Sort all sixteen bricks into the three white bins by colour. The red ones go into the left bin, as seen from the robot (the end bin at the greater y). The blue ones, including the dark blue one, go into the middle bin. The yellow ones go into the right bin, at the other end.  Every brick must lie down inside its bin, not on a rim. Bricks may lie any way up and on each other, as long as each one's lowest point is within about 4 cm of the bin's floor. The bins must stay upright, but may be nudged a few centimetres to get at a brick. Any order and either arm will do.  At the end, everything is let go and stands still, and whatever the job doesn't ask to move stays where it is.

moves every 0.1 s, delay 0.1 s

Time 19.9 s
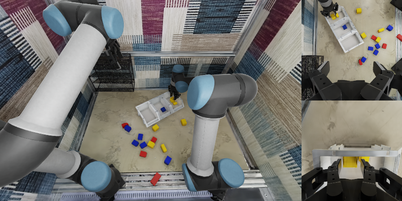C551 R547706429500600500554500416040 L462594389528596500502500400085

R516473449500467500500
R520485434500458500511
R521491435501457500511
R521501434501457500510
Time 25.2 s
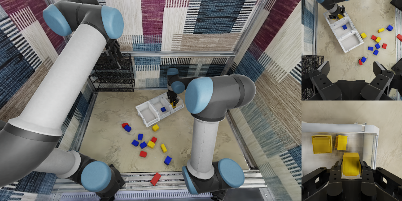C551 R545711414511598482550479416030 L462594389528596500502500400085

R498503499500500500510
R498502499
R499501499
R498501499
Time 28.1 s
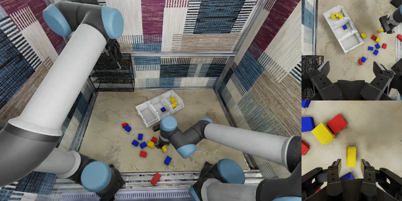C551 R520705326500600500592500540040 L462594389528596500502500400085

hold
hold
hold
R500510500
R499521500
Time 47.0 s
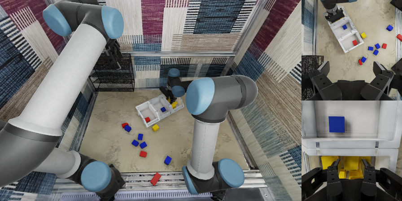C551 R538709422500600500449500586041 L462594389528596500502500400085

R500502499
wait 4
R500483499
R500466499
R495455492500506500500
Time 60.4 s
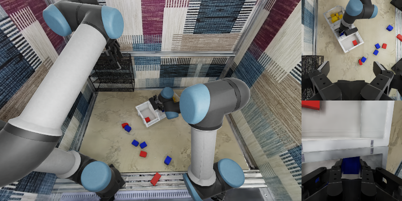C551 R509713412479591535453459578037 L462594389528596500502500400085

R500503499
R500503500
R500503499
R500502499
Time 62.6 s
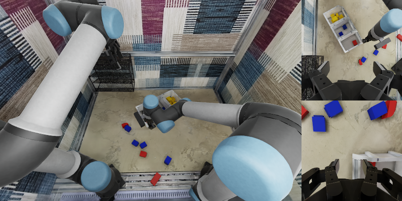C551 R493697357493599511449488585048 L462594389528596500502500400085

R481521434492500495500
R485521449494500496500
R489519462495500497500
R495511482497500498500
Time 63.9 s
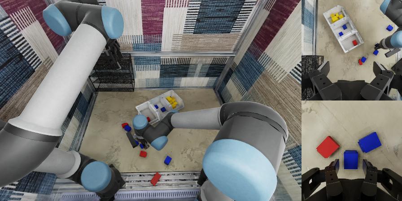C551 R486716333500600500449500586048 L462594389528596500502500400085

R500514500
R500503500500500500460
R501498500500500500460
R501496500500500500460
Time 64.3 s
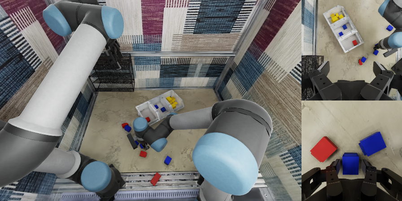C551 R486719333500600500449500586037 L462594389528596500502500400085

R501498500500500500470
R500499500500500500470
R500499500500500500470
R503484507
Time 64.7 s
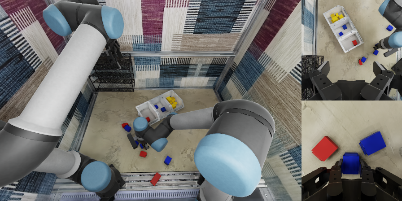C551 R486718333500600500449500586030 L462594389528596500502500400085

R507468514498500499490
R516456533495500497490
R523456546493500496490
R530462559492500495490
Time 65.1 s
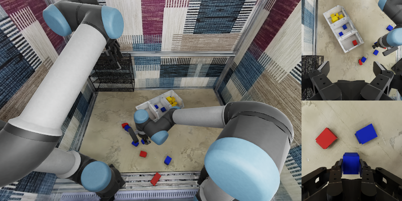C551 R491706342504600494449507586030 L462594389528596500502500400085

R531467561491500495490
R533473565490500494490
R533476566490500494490
R534482567490500494490
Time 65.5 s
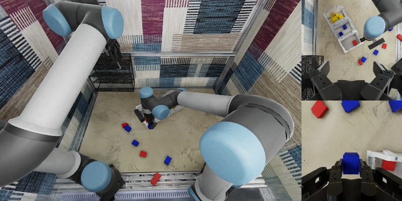C551 R501697361510598484450519584030 L462594389528596500502500400085

R534485567490500494490
R534491565490500494490
R532494562491500494490
R526502552492500495490
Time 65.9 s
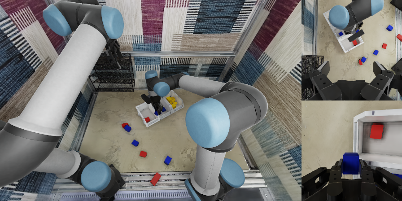C551 R513692384517594472451533581030 L462594389528596500502500400085

R521508543494500496490
R511526523496500498490
R503539510
R497546499
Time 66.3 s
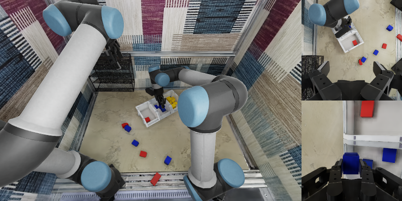C551 R520697397521591465453540578030 L462594389528596500502500400085

R496543498
R497533497
R497524498
R499513498500500500514
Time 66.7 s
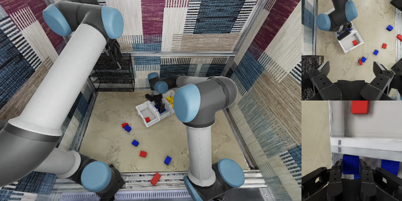C551 R519711397521591465453540578030 L462594389528596500502500400085

R499508498500500500510
R500503498500500500510
hold
hold
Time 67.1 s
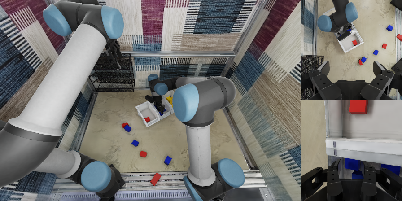C551 R518713397521592465453540579040 L462594389528596500502500400085

hold
hold
R500483500
R500464500
R498441497500499500500
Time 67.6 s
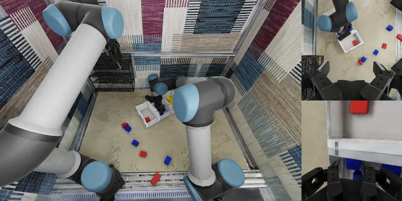C551 R519708396521591465453541578040 L462594389528596500502500400085

R496431494501498501500
R488440473503492504500
R481455454505487506500
R474480436507482508523
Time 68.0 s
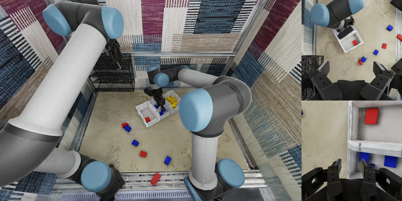C551 R515689388520593468446537575040 L462594389528596500502500400085

R472492433507481509523
R471506430507480509520
R471509430507480509508
R471515430507480509500
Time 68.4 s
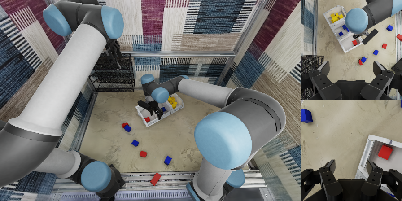C551 R506688366517596479428526564062 L462594389528596500502500400085

R472517431507481509500
R472521431507481509500
R473523432507481509500
R474525434506481509500
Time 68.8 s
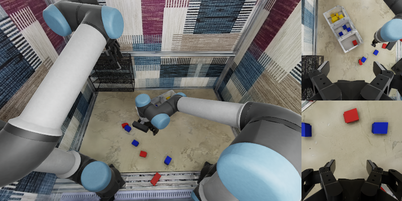C551 R495697338508599492411511544062 L462594389528596500502500400085

R474526436506482508500
R480524450505486506500
R485521462504490505500
R493512483501495502500
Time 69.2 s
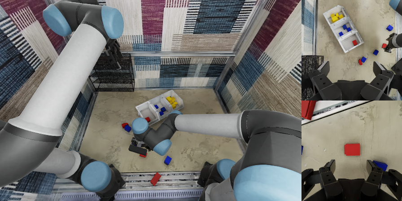C551 R488705321501600499404502528062 L462594389528596500502500400085

R497505492
hold
hold
hold
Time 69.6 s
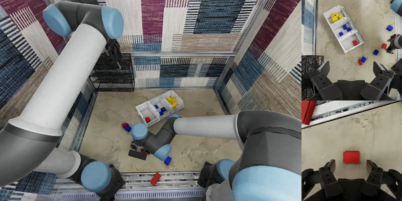C551 R486707317500600499403501525062 L462594389528596500502500400085

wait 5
R499512501
R499525501
R500533501
R501532500
R501522500
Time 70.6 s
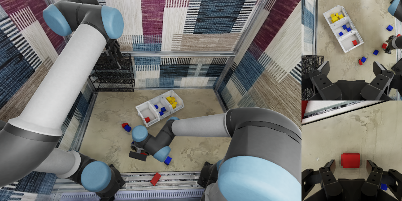C551 R486716318500600500403500525062 L462594389528596500502500400085

R501515499
R501504499500500500460
R502499499500500500460
R502498499500500500460
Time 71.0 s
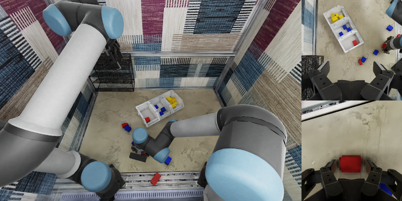C551 R486719318500600500403500525044 L462594389528596500502500400085

R501499499500500500460
R501501499500500500460
R501501499500500500460
R501501499500500500460
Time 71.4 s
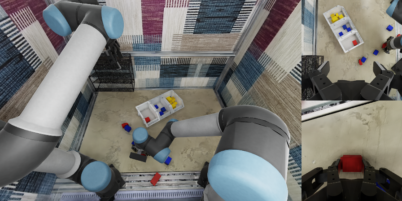C551 R486718318500600500403500525040 L462594389528596500502500400085

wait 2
R504488515498505497490
R507476529497510495490
R510465553495517493490
R512464564494520492490
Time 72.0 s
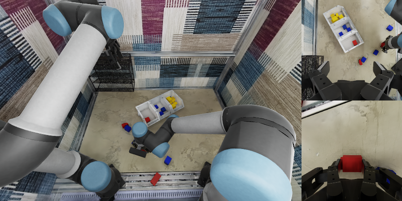C551 R488712326505600496406506535040 L462594389528596500502500400085

R514465575493523490490
R515467576492523490490
R515472577492524489490
R516475578492524489490
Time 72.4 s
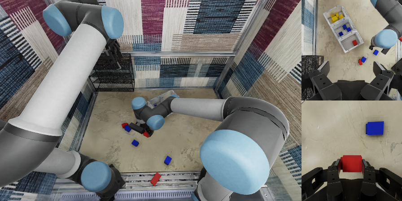C551 R493702349513598485419519556040 L462594389528596500502500400085

R516482579493524489490
R516488579492524489490
R513506567493521491490
R511521556494517492490
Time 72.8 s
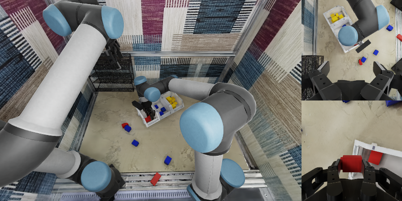C551 R499696376520594471442535574040 L462594389528596500502500400085

R507538530497509496490
R503544514499504498490
R500538501
R500528501
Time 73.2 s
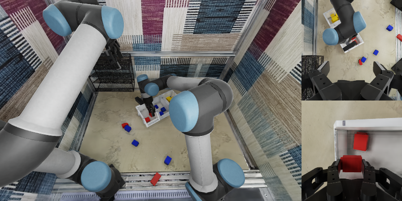C551 R501710387521591465453541578040 L462594389528596500502500400085

R500514500500500500514
R501508499500500500510
R500503500500500500510
R500502500
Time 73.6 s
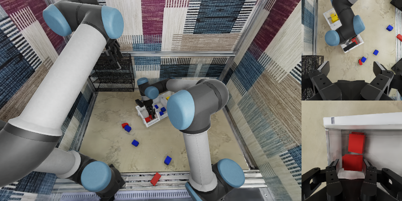C551 R501713387521592465453540578048 L462594389528596500502500400085

hold
hold
hold
R501482497
R501464494
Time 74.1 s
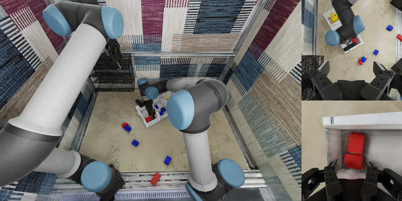C551 R501713387521591465453541578050 L462594389528596500502500400085

R501453470503497502500
R501456449505495504500
R502469428507493506500
R503478425507493506500
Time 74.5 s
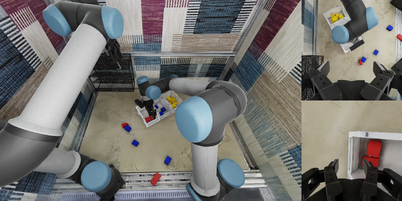C551 R502699375520593469449537578050 L462594389528596500502500400085

R503491421507493507500
R503494420507493507500
R503500420507493507500
R503502420507492506500
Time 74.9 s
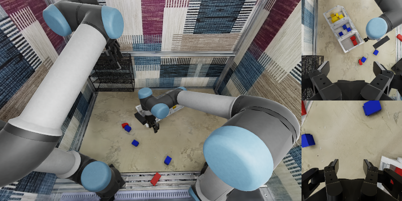C551 R503696347514597479440526576050 L462594389528596500502500400085

R503506420507492506500
R503507420507493506500
R504510420507493506500
R504511420507493506500
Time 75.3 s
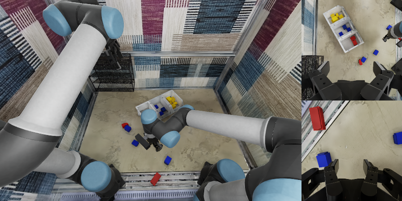C551 R504698318509599488431515571050 L462594389528596500502500400085

R504514422507493506500
R503515424507493506500
R503516440506495505500
R502515454504496504500
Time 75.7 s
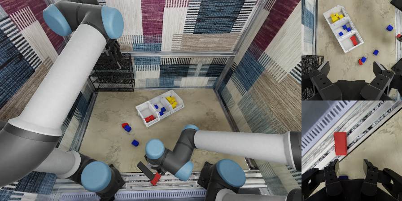C551 R505703291502600497425504566050 L462594389528596500502500400085

R502509478502498502500
R501504490
hold
hold
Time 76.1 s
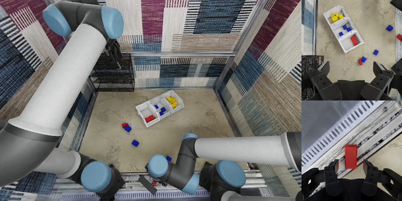C551 R505706282500600500423500564050 L462594389528596500502500400085

hold
R500513500
R500526500
R501534500
R501532500
R501522500
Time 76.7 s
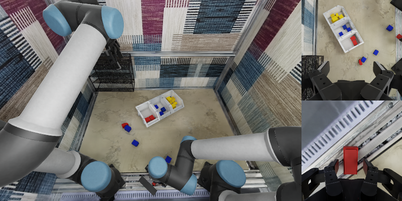C551 R505715282500600500423500564050 L462594389528596500502500400085

R500514500
R500502500500500500460
R501498500500500500460
R501496500500500500460
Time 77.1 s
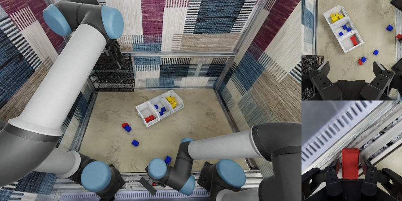C551 R505719282500600500423500564031 L462594389528596500502500400085

R500498500500500500469
R500500500500500500470
R500500500500500500470
R497490516501502501470
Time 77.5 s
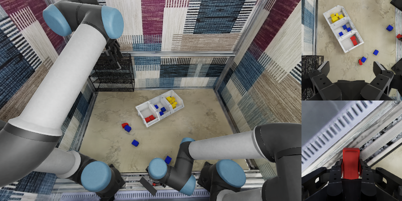C551 R506718282500600500423500564030 L462594389528596500502500400085

R495481531502503502490
R491473555504505504490
R490473565506505505490
R488473575506506505490
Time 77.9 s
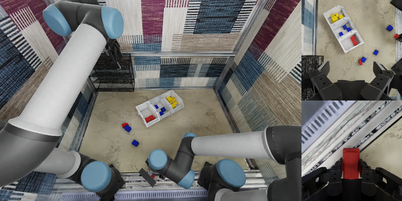C551 R504712294497600503426496567030 L462594389528596500502500400085

R488475576506506505490
R488476577506506505490
R488478577506506505490
R488479577506506505490
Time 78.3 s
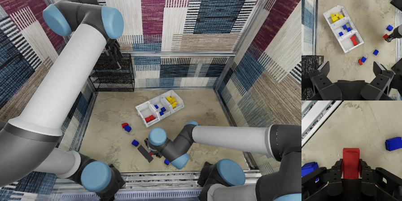C551 R500703321492599511431486571030 L462594389528596500502500400085

R488480577506506506490
R488482577506506506490
R488483578506506506490
R488485579506506505490
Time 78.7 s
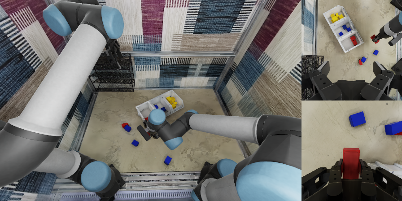C551 R496696352486597520439476575030 L462594389528596500502500400085

R488486579506506505490
R488490579506507505490
R488493579506507506490
R489502574506506505490
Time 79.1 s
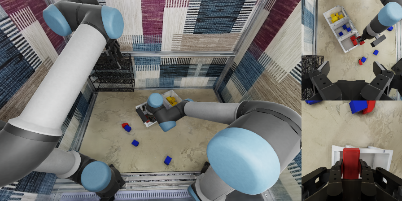C551 R492692380482594529447466578030 L462594389528596500502500400085

R490508570506505505490
R493527547504504503490
R496540528502502502490
R499548509
